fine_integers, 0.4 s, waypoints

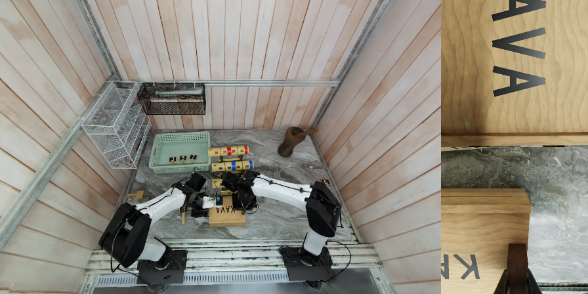R 191 -46 82, 0 -2 -100, 1 -100 2, 14. L 194 120 48, 0 -41 -91, -100 0 1, 46. Camera -118 62 904, 63 -1 -77, -2 -100 0
19071,-4608,8167,31257,84,-74,1383,19387,12030,4831,19914,-19822,4215,4600

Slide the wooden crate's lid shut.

19020,-4565,8138,31247,54,-26,4398,19476,12218,4848,20001,-19740,4244,6186
